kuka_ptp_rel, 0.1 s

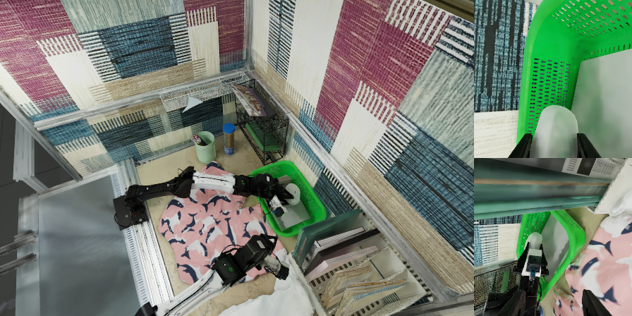R joints 11 86 72 -22 -1 79, 441 -215 233, 79 18 -59, -53 -29 -80, 52. L joints -28 160 148 -13 3 75, 654 -41 107, 78 -46 -42, -50 -5 -86, 40. Camera 199 -425 1152, 27 54 -80, 90 -44 0

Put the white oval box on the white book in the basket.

R: GRIP(53.0)
L: PTP_REL {A1 -0.01, A2 -0.18, A3 -0.27, A4 0.14, A5 0.00, A6 -0.01}
L: GRIP(28.9)
